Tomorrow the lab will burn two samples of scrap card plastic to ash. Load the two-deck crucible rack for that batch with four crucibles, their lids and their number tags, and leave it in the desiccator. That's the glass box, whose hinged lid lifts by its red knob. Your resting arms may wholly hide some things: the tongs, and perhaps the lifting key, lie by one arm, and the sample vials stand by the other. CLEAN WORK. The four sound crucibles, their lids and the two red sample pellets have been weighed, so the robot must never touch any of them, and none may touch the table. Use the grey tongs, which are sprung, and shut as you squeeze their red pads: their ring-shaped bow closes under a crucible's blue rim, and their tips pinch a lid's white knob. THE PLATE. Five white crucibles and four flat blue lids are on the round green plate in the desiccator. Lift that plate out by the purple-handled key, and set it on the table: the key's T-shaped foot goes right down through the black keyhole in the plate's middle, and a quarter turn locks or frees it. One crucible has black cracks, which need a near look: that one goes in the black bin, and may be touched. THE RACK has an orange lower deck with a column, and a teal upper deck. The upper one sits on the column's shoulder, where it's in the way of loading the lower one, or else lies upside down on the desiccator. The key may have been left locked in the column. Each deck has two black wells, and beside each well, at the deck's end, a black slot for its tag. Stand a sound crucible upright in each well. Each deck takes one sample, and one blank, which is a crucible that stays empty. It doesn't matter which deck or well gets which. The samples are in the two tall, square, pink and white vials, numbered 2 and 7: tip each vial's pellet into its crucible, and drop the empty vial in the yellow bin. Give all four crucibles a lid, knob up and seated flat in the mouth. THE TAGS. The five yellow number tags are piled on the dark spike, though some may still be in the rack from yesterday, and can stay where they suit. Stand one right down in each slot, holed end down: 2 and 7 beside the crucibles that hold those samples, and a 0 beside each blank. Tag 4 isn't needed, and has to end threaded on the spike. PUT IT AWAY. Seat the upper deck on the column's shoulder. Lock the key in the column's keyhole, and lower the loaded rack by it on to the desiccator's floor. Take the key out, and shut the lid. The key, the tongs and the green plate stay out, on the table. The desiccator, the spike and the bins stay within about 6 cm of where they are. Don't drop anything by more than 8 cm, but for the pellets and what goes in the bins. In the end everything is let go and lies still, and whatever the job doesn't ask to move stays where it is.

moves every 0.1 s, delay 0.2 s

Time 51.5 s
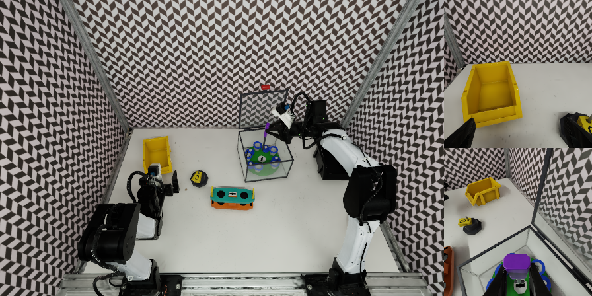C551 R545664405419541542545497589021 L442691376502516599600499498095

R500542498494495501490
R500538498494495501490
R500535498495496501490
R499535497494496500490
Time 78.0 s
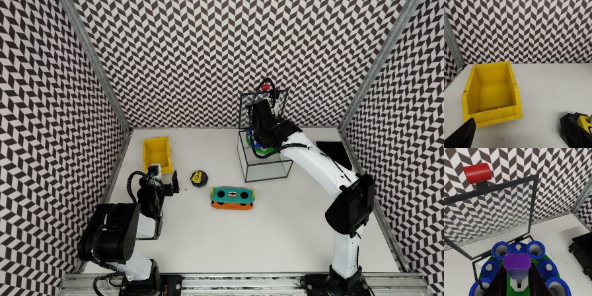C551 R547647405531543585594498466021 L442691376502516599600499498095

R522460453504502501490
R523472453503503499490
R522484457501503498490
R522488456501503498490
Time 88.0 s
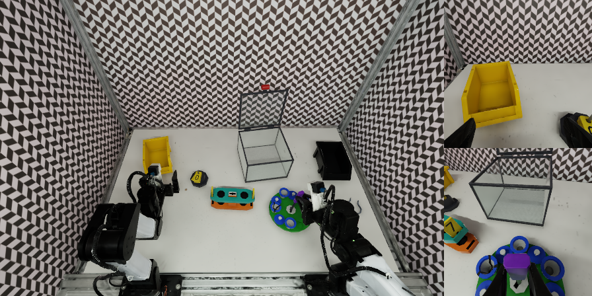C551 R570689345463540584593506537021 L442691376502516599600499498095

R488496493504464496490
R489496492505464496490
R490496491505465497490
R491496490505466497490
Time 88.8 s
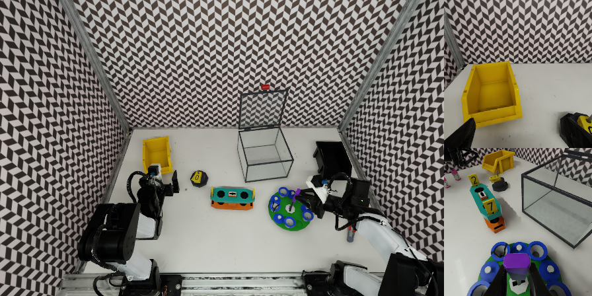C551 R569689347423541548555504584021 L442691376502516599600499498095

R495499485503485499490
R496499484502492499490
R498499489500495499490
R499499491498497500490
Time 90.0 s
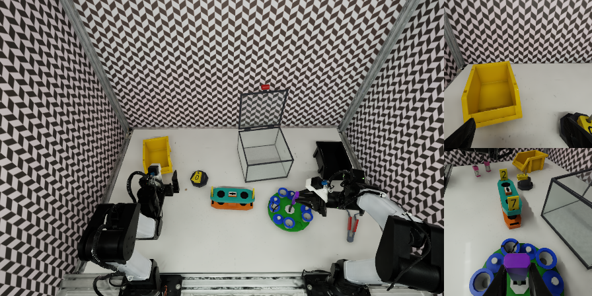C551 R567689344413540530532499595021 L442691376502516599600499498095

R502499501
R504498502500499502490
R503497502
R502497502
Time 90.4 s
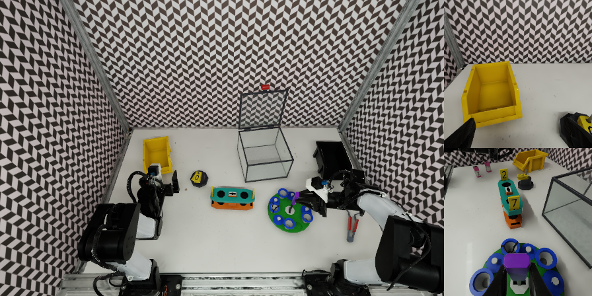C551 R568689343413541529532501595021 L442691376502516599600499498095

R500497501503499501490
R500496501503499501490
R498496502503499501490
R497496503503499501490
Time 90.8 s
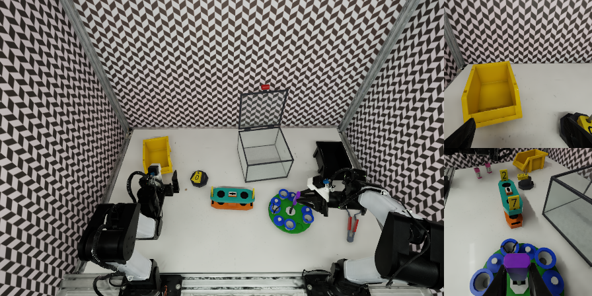C551 R568689343413540528532503595021 L442691376502516599600499498095

R497495503504499501490
R497495504504499501490
R500494503504500500490
R502494503504499500490
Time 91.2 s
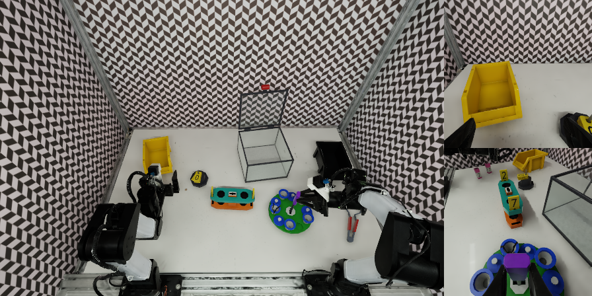C551 R568689344413540529532503595021 L442691376502516599600499498095

R503493502504499500490
R502493502504499500490
R500495502504499500490
R498496503504499500490
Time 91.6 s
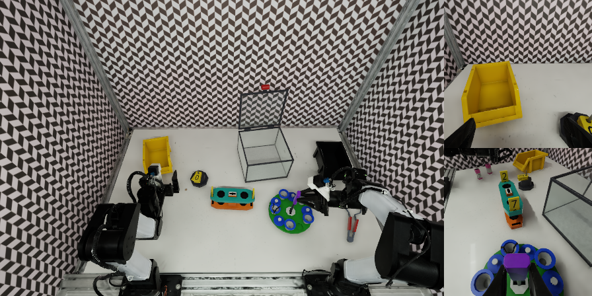C551 R568688344413540528532503595021 L442691376502516599600499498095

R498496503504499500490
R498496503504499500490
R499496504504500500490
R499496504504500500490
R499496503504500500490
R499497503505499500490
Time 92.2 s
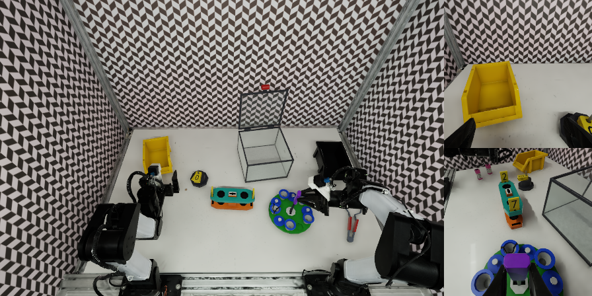C551 R569688344413540528533504594021 L442691376502516599600499498095

R499497503505499500490
R499498503504499500490
R499498502504499500490
R499499501503499500490
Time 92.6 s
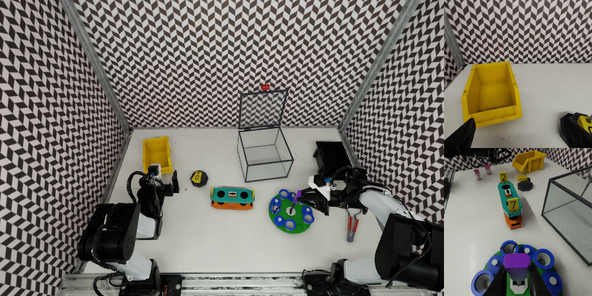C551 R569687344413540529533504594021 L442691376502516599600499498095

R499499501503499501490
hold
hold
hold
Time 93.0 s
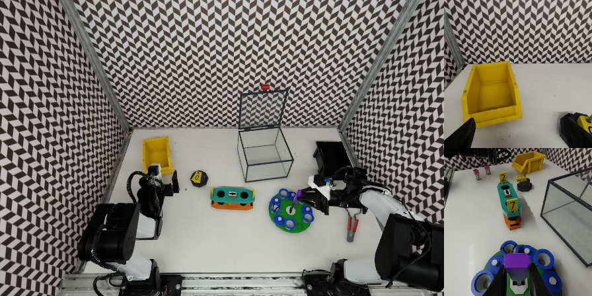C551 R569687344413540529533502594021 L442691376502516599600499498095

hold
hold
hold
hold
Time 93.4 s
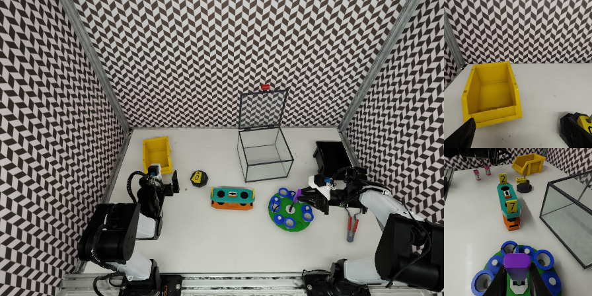C551 R568686345413539530532500595021 L442691376502516599600499498095

hold
R500495499
R501489499
R501483499
R501478499
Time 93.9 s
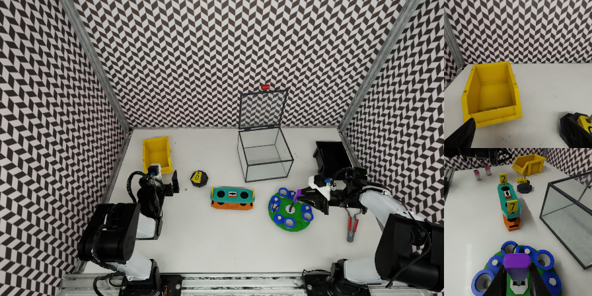C551 R568686344413539530532500595021 L442691376502516599600499498095

R502477499493505496490
R503479499487510493490
R505484499481514489490
R506490500477517486490
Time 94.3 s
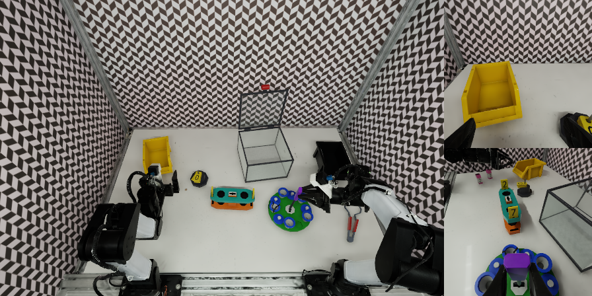C551 R568681344413539530532500595021 L442691376502516599600499498095

R509497501474519485490
R512500501473520484490
R515501501473521484490
R517500501474521483490
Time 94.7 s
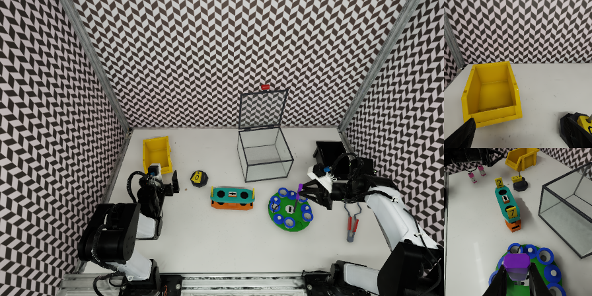C551 R567676344420551532543511590021 L442691376502516599600499498095

R518501499475522483490
R519501499475522483490
R521503497475522483490
R522504497475522482490
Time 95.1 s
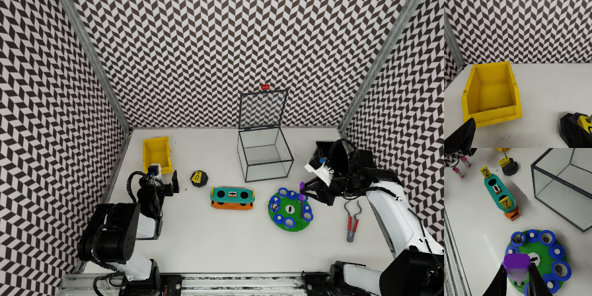C551 R569675344432566530557524578021 L442691376502516599600499498095

R524507497475522482490
R525508496475521482490
R527508496475521482490
R527508495476521481490
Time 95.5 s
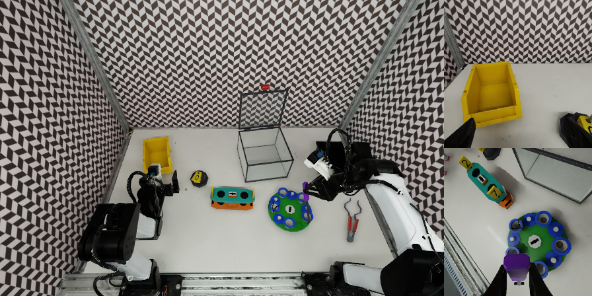C551 R572674343445580524572531562021 L442691376502516599600499498095

R529509494476521481490
R530510493477520481490
R532512492477520481490
R533514492477519481490
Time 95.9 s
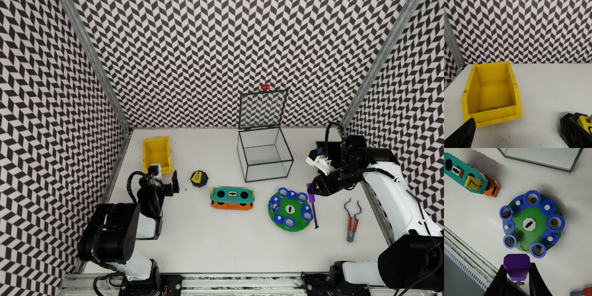C551 R577676343458590514584533542021 L442691376502516599600499498095

R535516491477519480490
R537517491477519480490
R539521491478519480490
R541524491478519480490
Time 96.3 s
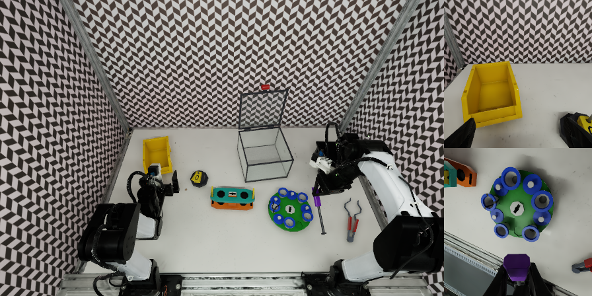C551 R583681342470595498593530522021 L442691376502516599600499498095

R542529491479518480490
R541533490480516481490
R536530490483513483490
R533534490485511484490
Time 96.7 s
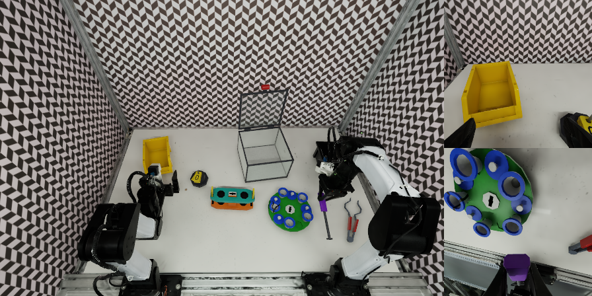C551 R591690341480596483598521502021 L442691376502516599600499498095

R530538492487509485490
R530543492487509486490
R526533494490507487490
R523531496493505488490
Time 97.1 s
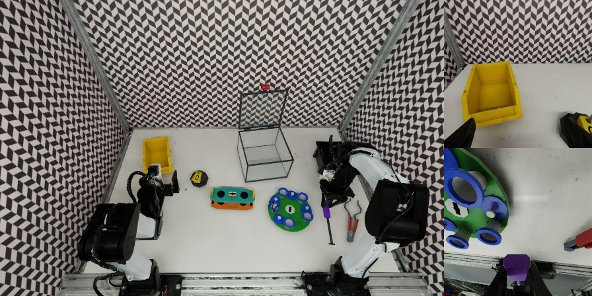C551 R596700339485595471599513490021 L442691376502516599600499498095

R520528496495504489490
R519528495494503490490
R518527494494503491490
R517522495495503491490
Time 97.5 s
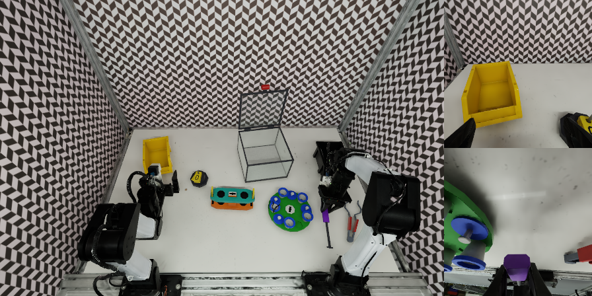C551 R599710339487594467599509485021 L442691376502516599600499498095

R517518494495502491490
R516513494495502491490
R515512494495502492490
R515511492495502492490
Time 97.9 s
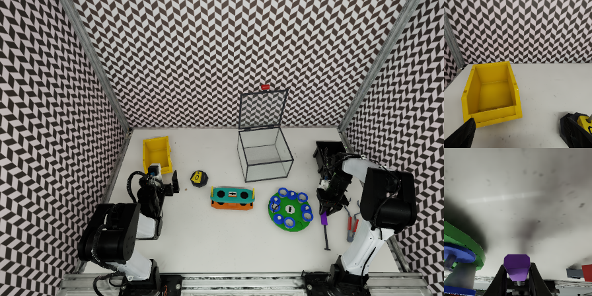C551 R600717339488593466598507483021 L442691376502516599600499498095

R514511492494501493490
R514512491494501493490
R514511491494501493490
R514507491495501493490
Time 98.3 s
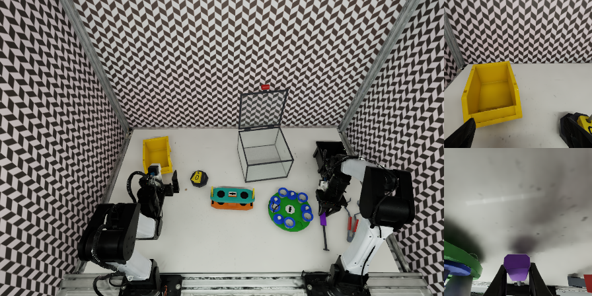C551 R600720339488594467598507483021 L442691376502516599600499498095

R514504491495501493490
R514504492495501493490
R514504492495501493490
R514503492495501493490
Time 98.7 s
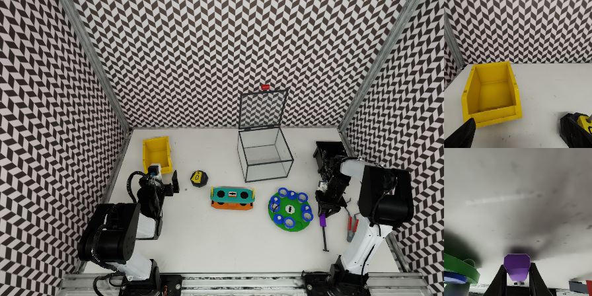C551 R600721339488593466598507483021 L442691376502516599600499498095

R513503493496500493490
R511502494496499494490
R508502495497499495490
R506502497498499496490
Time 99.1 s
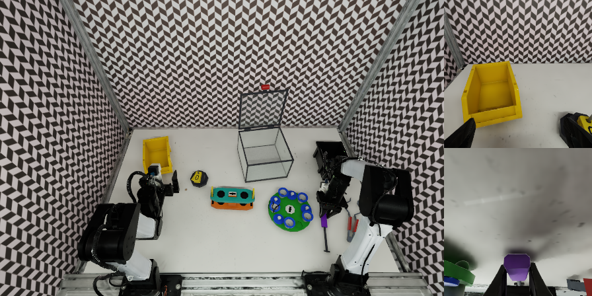C551 R602721338490593464598504481021 L442691376502516599600499498095

R503501499
hold
hold
hold
